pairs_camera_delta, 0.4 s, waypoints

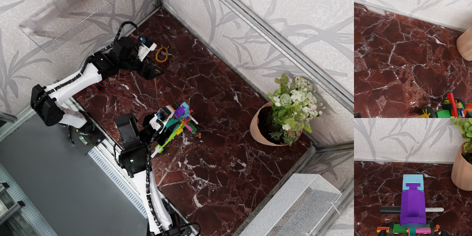R -20 2 820, 66 -49 57, 69 70 -20, 46. L -88 -219 1004, 81 -1 59, 48 58 -66, 91. Camera 1166, 0 -21 -98

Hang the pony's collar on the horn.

R: position x=+0 y=+0 z=+0 grip=-1 | L: position x=-6 y=-65 z=+137 rotation rx=+0.3 ry=-27.0 rz=-17.7 grip=+1
